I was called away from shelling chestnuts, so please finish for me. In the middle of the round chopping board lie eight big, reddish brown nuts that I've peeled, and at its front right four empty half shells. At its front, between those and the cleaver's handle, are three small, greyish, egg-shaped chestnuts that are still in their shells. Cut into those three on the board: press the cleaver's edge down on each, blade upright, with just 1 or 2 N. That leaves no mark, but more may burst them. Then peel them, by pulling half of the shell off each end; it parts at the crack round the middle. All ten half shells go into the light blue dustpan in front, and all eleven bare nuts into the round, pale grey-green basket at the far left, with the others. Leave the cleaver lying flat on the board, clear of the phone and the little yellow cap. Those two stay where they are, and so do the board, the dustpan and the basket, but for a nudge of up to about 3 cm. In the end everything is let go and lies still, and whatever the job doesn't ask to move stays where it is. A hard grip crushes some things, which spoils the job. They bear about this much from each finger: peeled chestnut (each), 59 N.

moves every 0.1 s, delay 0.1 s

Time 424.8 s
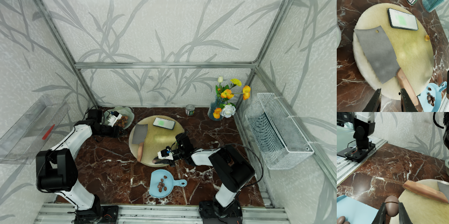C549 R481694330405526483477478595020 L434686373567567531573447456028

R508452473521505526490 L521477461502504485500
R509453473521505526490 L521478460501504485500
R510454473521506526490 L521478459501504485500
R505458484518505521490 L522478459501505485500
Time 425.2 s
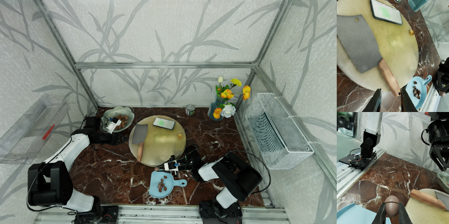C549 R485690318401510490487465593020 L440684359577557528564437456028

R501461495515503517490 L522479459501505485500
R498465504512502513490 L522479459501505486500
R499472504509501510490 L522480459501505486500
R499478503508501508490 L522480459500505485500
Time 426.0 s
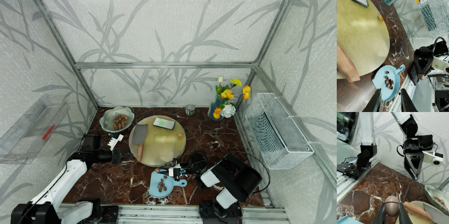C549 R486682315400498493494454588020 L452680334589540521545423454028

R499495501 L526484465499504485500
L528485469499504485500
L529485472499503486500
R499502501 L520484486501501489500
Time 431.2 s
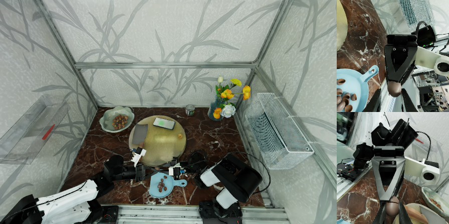C549 R485680316400496494496452588020 L484680316597522514526415454028

hold
hold
hold
hold
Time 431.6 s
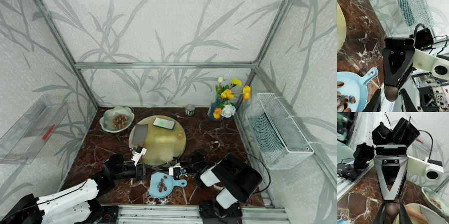C549 R486680316400496493496452588020 L484680317597522514526415454028

L499499500
hold
L498499500
L498498500
L498498500
L498498500
L498499500
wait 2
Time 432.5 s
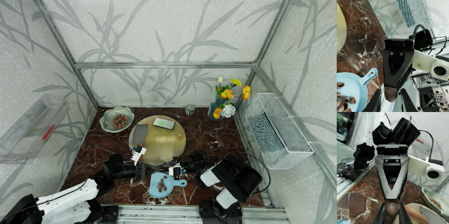C549 R486680316400496493496452588020 L484680317597521514526415453028

hold
hold
hold
hold
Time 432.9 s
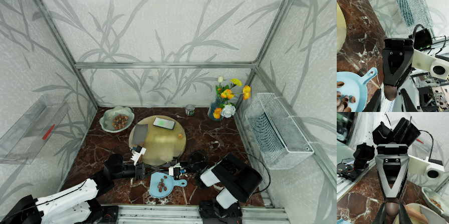C549 R486680316400496493496452588020 L484680317597522514526415454028

hold
hold
L500500500501500500491
L500500500501500500491
L500500500501500500483
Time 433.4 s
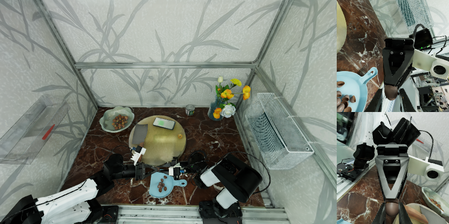C549 R486680316400496493496452588020 L484680317597522514526415454020

L500500500500500500486
L500499500500500500488
L500499500500499500493
L500499500500499500493
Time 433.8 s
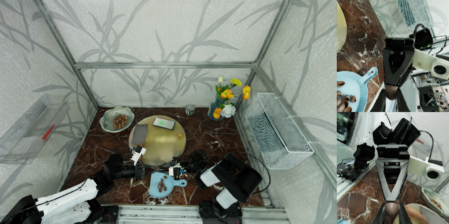C549 R486680316400496493496452587020 L484680317597522514526415454015

L500499500500500500493
L501500500
hold
hold
L500500501500499500514
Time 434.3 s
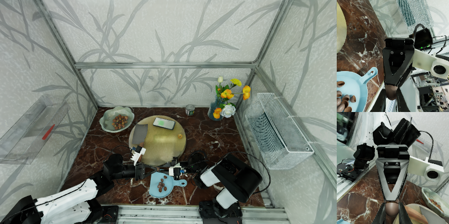C549 R486680316400496493496451587020 L484680316597522514526415454015

L500500501500499500508
L500500501500500500505
hold
hold
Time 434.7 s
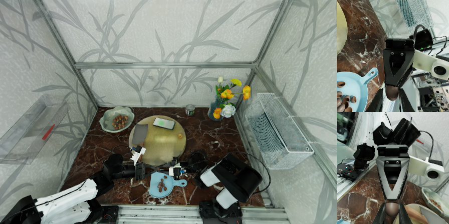C549 R486680316400496493496451587020 L484679317596522515526415453023

hold
L500501499
L501501499
L501501499
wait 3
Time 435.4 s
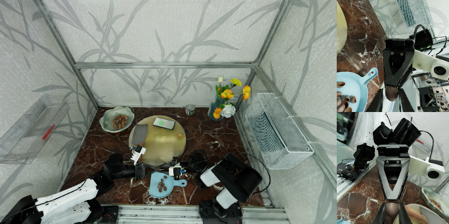C549 R486680316400496493496452587020 L484680317596522514526415454023

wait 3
L501500500
hold
hold
L501498501
L501498501
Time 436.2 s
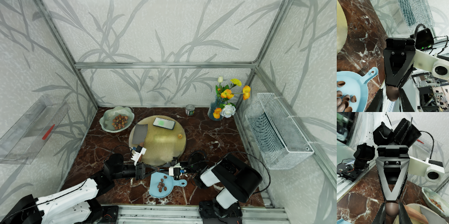C549 R486680316400496493496452587020 L484680317596523514526415454023

hold
hold
hold
L500501500500499500491
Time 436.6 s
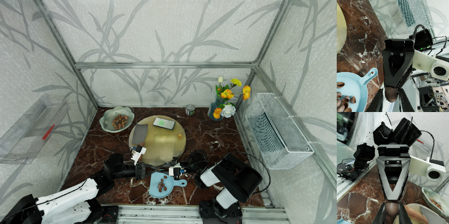C549 R486680316400496493496452587020 L484679317597522514526415453023

L500501500500499500491
L500501500500499500486
L500501499500500500488
L500501499500500500488
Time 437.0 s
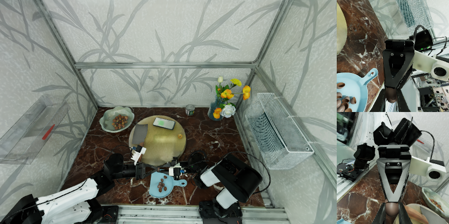C549 R486680316400496493496452587020 L484679317596522515526415453016

L500501499500500500493
L500501499500500500493
L500501499500500500493
hold
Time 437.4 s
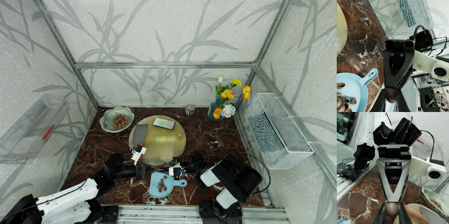C549 R486680316400496493496452587020 L484679317596522515526416453016

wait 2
L496500498
L493499498
L489499497
L487499497
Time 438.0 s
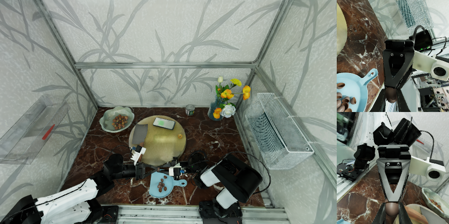C549 R485680315400496492495451587020 L484679316597521515526416453016

R500502502 L485500497
R501504503 L484501499
R503506504498502498490 L483502500
R504508504497502497490 L483504500
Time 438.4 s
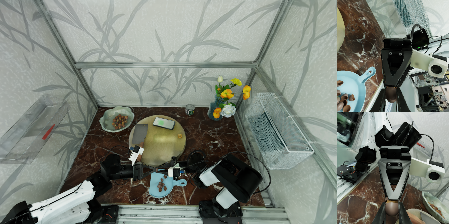C549 R484678314401494489494449586020 L481677315597520514524416452016

R505509505497503497490 L484505501
R502505502 L487507497498501503490
L488512495496502504490
L489513496496501504490
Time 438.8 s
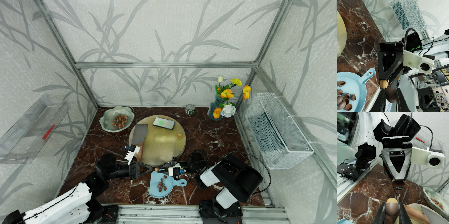C549 R485681315400497492494453588020 L478674316597518516524416451016

L491513496496501504490
L494514497496501504490
L495514498496501504490
L495513499497501504490
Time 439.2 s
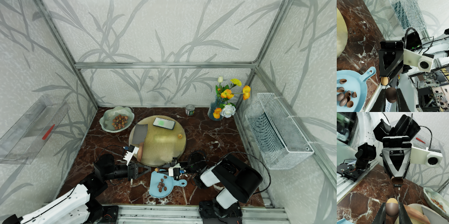C549 R485681315400497492494452588020 L477674316597518515523416451016

L495513499497500504490
L496511499497500503490
L498508498498500502490
L499503499
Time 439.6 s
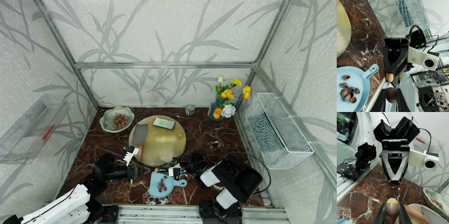C549 R485681315400497492494452588020 L476678315597522514526415454016

hold
L500498500
L500498500
hold
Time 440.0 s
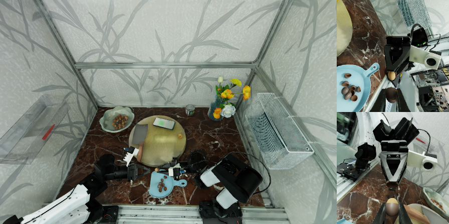C549 R485681316400497492495452588020 L476678315597522514526415454016

hold
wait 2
L500512501499500505490
L500525501498500510490
L500538501497500515490
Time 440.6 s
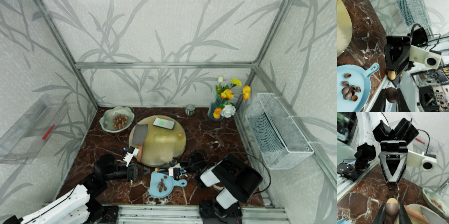C549 R485680316400497492495451587020 L475680315596524514528416454016

L500544501497500518490
L502545502498500519490
L504543503499500519490
L506541506499500518490
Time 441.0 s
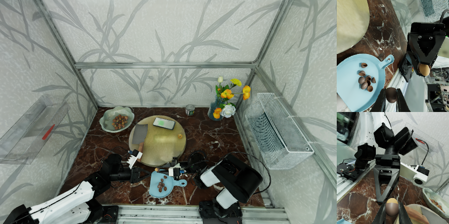C549 R485680316400497492495451587020 L475695315590543511543420458015

L509536509500499518490
L513532513502499517490
L516529515502499516490
L516529517502499516490
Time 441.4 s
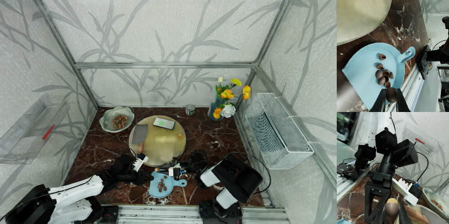C549 R485680316400497492495451587020 L477707315581558508556427461015

L516528517502499516490
L512516514503499511490
L508507510504499506490
L503500506503499503490
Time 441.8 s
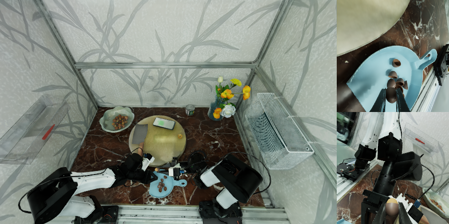C549 R485680316400497492495451587020 L480716318572569508566436461015

L503499504
L504499503
L504499502
L504499502501500501514
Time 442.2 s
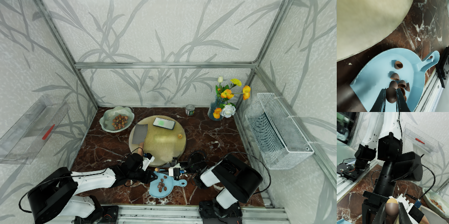C549 R485680316400497492495451587020 L481715319571570510567437460015

L502500501500500501512
L500501500500500501510
hold
hold
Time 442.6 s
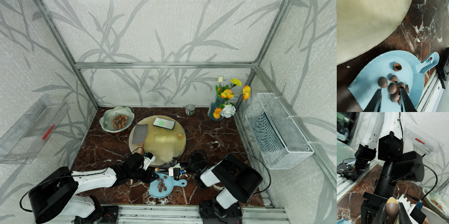C549 R485680316400497492495451587020 L481715320570570510568438460027

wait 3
L497489497500500494500
L494477495501500489500
L491466492502501484500
L489460490502500481500
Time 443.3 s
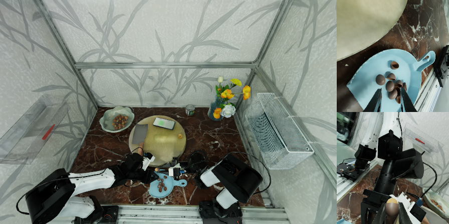C549 R485680316400497492495451587020 L480711318575566511563435458027

L490459490501500481500
L492460489500501481500
L494460490500501481500
L495461491500501481500
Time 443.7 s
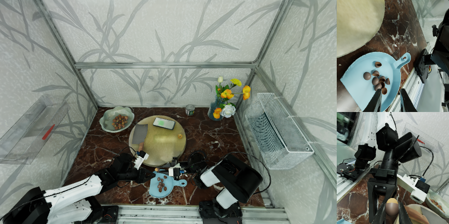C549 R485680316400497492495451587020 L478697317585550514551426455027

L497461492500501481500
L499460495500501481500
L500459497500501480500
L501459498501501480500
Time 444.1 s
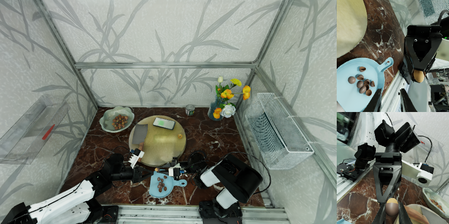C549 R485680316400497492495451587020 L478686316593535515537420454027

L500471498500501485500
L500481497500501489500
L499491498500501493500
L498495498500501495500
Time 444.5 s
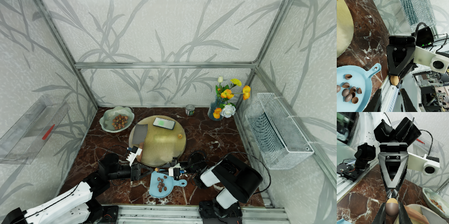C549 R485680316400497492495451587020 L478679316596525514529416454027

L497496499501500497500
L497497499
L498498499
L499499499
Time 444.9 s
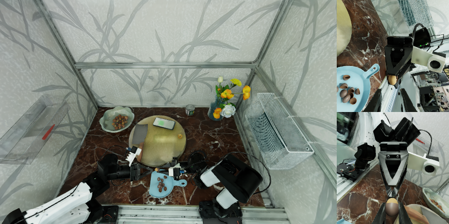C549 R485680316400497492495451587020 L478679315596523514527416454027

hold
hold
hold
hold
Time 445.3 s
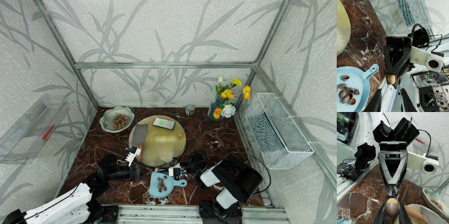C549 R485680316400497492495451587020 L478678315596522514526416453027

hold
L504501501
L507501502
L507501502
L509501503
L510499502
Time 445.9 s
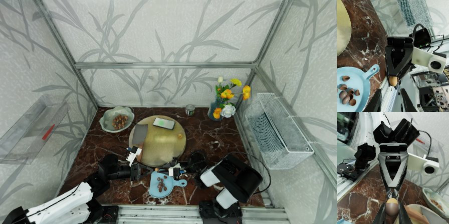C549 R485680316400497492495451587020 L479679316596523515527415454027

L511498503
L511497504
L511496504
L511494504
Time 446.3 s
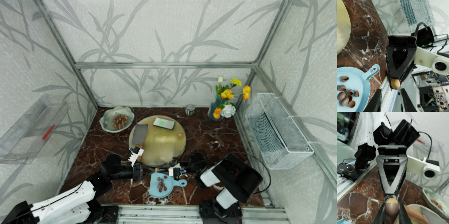C549 R485680316400497492495451587020 L481681316596524514527415455027

L509492504
L507491505
L506490504
L506491504
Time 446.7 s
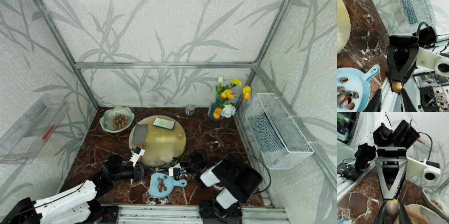C549 R485680316400497492495451587020 L482682316596524514528415455027

L505491503
L505491503
L504492503
L503495502
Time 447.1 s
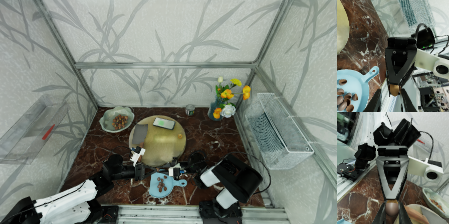C549 R485680316400497492495451587020 L483680316596523515527416454027

L501498501
hold
hold
hold
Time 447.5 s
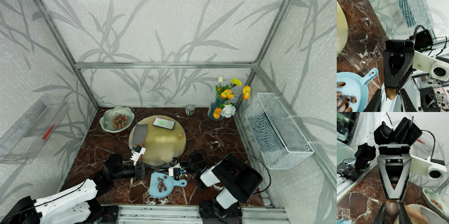C549 R485680316400497492495451587020 L483679317596522515527416453027

L500501499
hold
L500502498
L500502498
L500502498
L500502499
L499502499
hold
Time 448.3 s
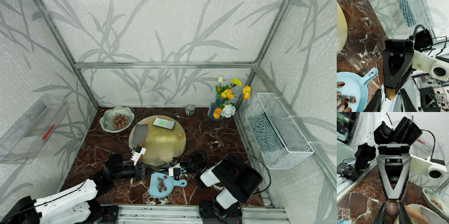C549 R485680316400497492495451587020 L484679317596522515527416453027

L499502499
hold
hold
hold
L499502499
hold
L499502499
L499502499
L500502499
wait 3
L500501500499500500492
L500501500499500500492
L500501500500501500485
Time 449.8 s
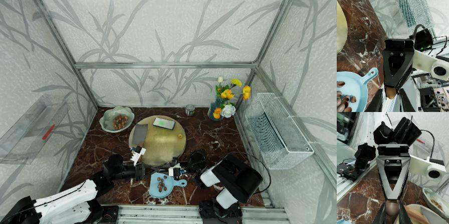C549 R485680316400497492495451587020 L484679316596522515527416453022

L500500500500501500487
L500500500500501500489
L500500500500501500492
L500500500500501500495
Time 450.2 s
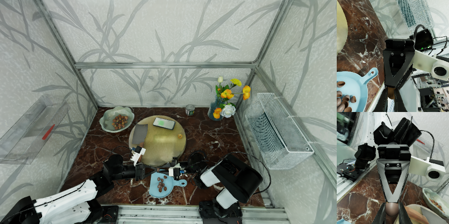C549 R485680316400496492495451587020 L484680316596522515527416454010

L501500499500501500495
hold
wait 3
L497499499
L493498499
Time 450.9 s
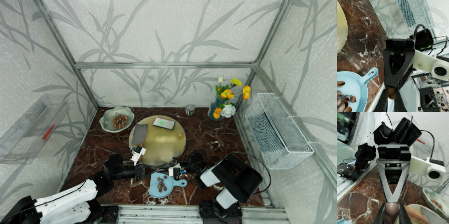C549 R485680316400497492495452587020 L484680316596522515527415454010

L490497497
L488497496
R501501502 L486498497
R503505503 L484500498
